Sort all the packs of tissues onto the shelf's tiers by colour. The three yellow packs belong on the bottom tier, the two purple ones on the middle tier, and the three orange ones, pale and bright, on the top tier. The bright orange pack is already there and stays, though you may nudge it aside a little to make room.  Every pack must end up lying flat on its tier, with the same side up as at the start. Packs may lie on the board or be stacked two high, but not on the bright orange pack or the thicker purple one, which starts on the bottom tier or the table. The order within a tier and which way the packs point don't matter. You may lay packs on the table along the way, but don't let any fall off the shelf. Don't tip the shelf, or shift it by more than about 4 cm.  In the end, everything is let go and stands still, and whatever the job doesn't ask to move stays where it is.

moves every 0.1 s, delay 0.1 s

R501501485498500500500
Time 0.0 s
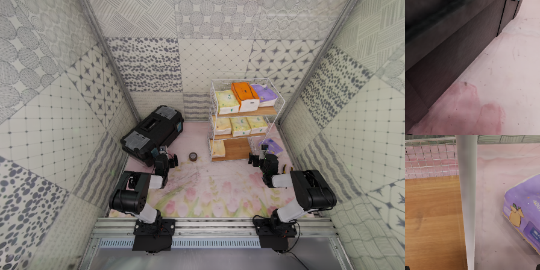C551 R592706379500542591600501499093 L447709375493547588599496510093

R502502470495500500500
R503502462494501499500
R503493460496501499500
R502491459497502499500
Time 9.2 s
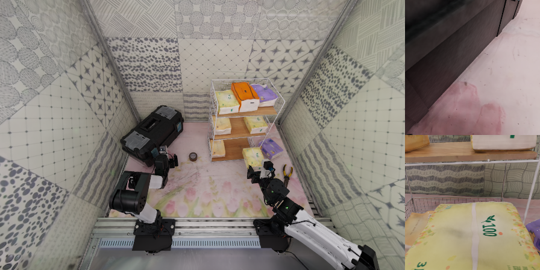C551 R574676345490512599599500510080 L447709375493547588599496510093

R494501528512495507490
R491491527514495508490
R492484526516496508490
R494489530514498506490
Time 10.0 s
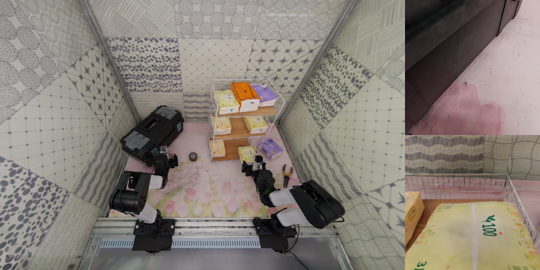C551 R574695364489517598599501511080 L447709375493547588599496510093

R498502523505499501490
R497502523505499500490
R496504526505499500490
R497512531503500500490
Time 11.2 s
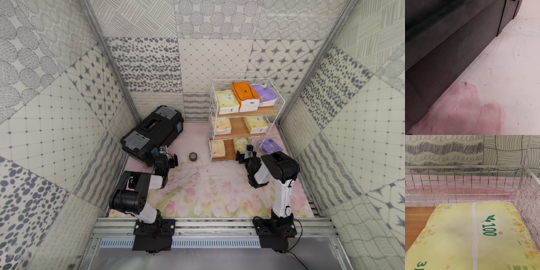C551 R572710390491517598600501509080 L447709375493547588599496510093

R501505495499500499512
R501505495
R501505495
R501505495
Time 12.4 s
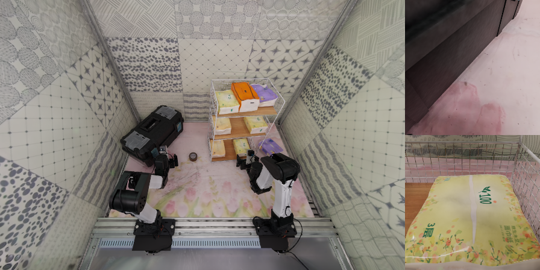C551 R574714382491523597600499510092 L447709375493547588599496510093

R499487493503501501500
R499486492503501501500
R499485494503501501500
R500485497504501501500
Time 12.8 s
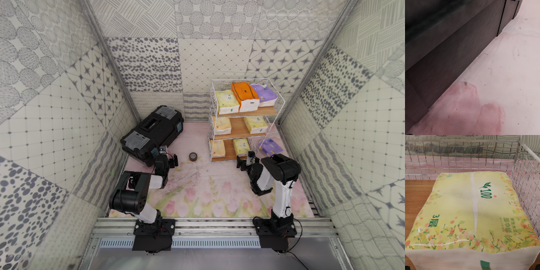C551 R574714379490524597599499510092 L447709375493547588599496510093

R499485500504501501500
R499488501504501501500
R499488501503501501500
R499488501503501501500
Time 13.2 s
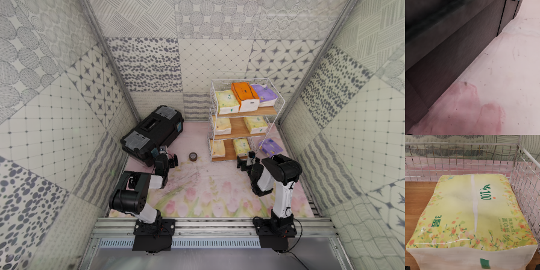C551 R574713378490523597599499510092 L447709375493547588599496510093

R499489501503501501500
R500491501
R500495500
R501498500
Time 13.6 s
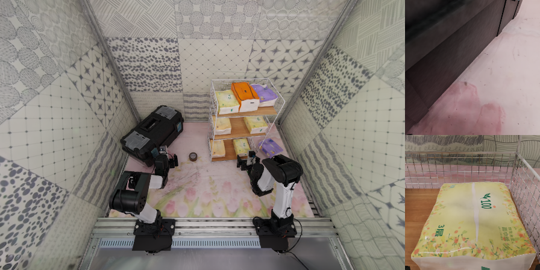C551 R574710379490520597599499510092 L447709375493547588599496510093

hold
hold
hold
R503495486496501499500
R506492472492502498500
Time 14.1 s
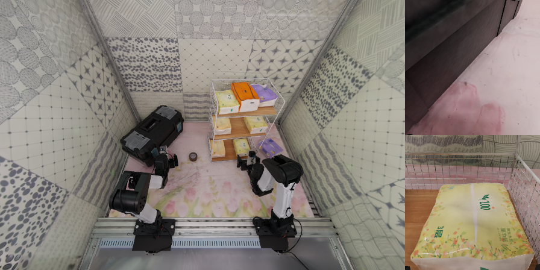C551 R574710378491520598600499510092 L447709375493547588599496510093

R506483462491502500500
R506482461491502502500
R506483467490503510500
R506485473489504516500
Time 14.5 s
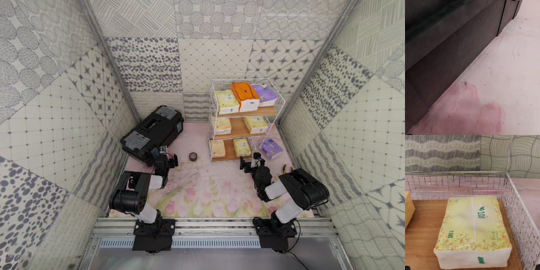C551 R575697368491518598600502509092 L447709375493547588599496510093

R505484480489505520500
R504485483489504522500
R503484491489504522500
R501476498491503524500
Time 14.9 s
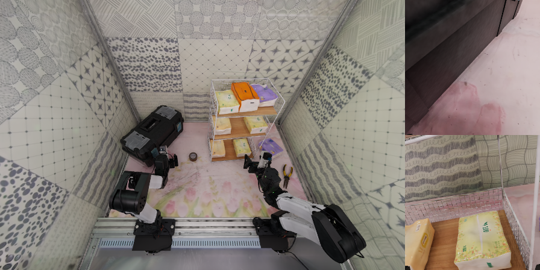C551 R577683361490514599597523506092 L447709375493547588599496510093

R500470504493503524500
R500468507494503525500
R499466510495502525500
R499464512496501526500
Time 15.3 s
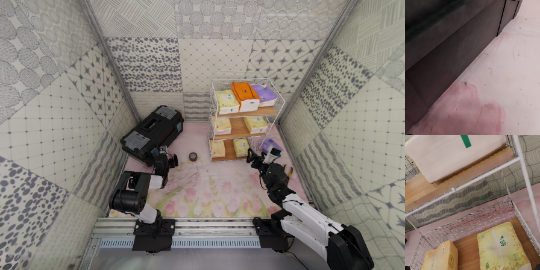C551 R577669362490512599589546503092 L447709375493547588599496510093

R501459515498501524500
R501455516500501522500
R499469512497502537500
R497488508493502554500
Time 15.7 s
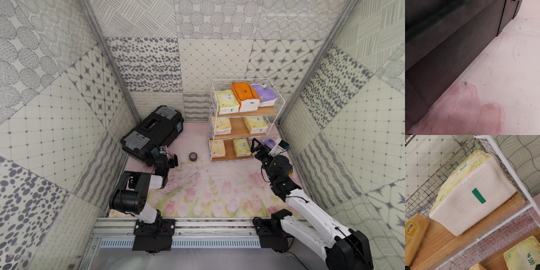C551 R578654365492506599575566502092 L447709375493547588599496510093

R498504505490502568500
R498508505489502576500
R498505505491501557500
R498505505493500536500
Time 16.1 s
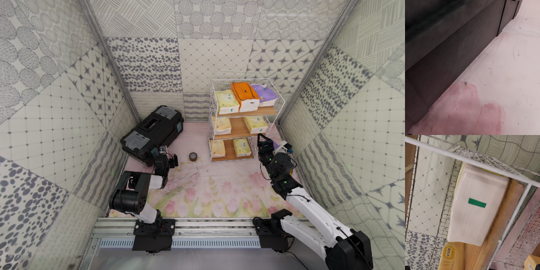C551 R578652366491506599524597496092 L447709375493547588599496510093

R498504504495499518500
R498503504496499508500
R498503504497499504500
R498502504497499502500
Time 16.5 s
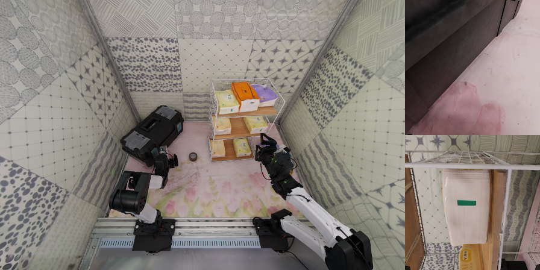C551 R578653366491507599502600493092 L447709375493547588599496510093

R498501504
R499498503
R500497501
R500498500
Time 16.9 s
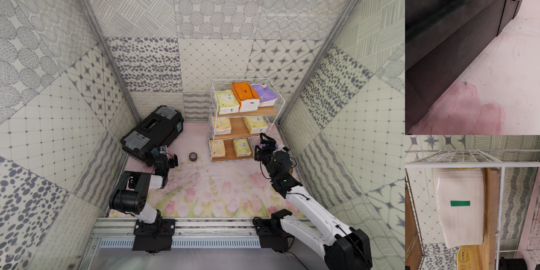C551 R578653367490510599500600490092 L447709375493547588599496510093

hold
hold
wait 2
R498496513502499499500
R495494526
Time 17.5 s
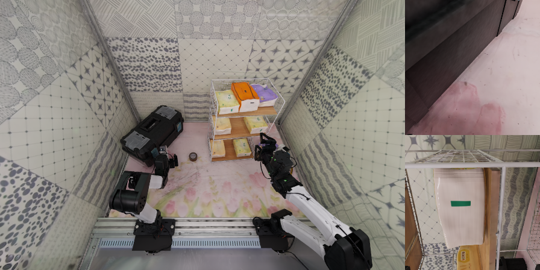C551 R578653367490510599500599490092 L447709375493547588599496510093

R495494537
R495494539502499500500
R497493536
R497493531503500500500
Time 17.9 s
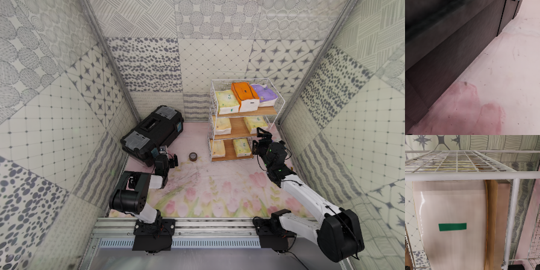C551 R577655379490513599501599487092 L447709375493547588599496510093

R497494525
R498494515
R500494508
R501501502500500500500
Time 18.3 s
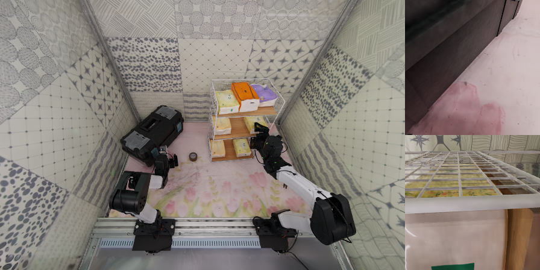C551 R576655386490513599501599487092 L447709375493547588599496510093

R501506500498500499500
R500510500496500499500
R501513499495500499500
R501512499495500499500
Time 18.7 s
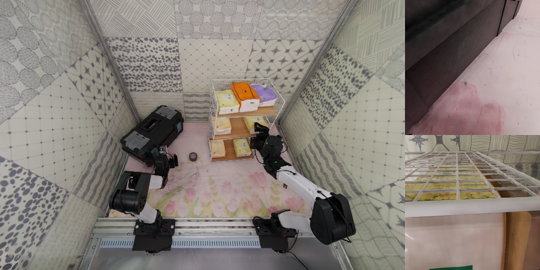C551 R576655386490514598501599486092 L447709375493547588599496510093

R500512499495500499500
R501513499495500500500
R501513499495500500500
R500512499495500500500
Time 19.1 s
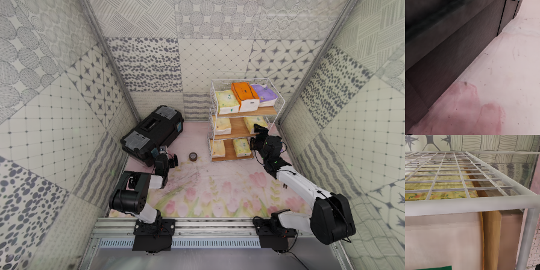C551 R576658386490518598502598482092 L447709375493547588599496510093

R501511499496500500500
R501510499496500500500
R501510499497500500500
R501510499497500500500
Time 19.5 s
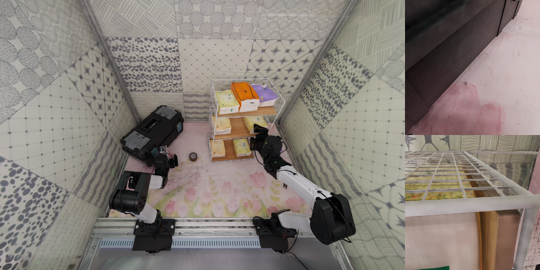C551 R576658386490519598503598482092 L447709375493547588599496510093

R501510499497500500500
R501510499497500500500
R500510499497500500500
R501509499497501500500
R501509499497501500500
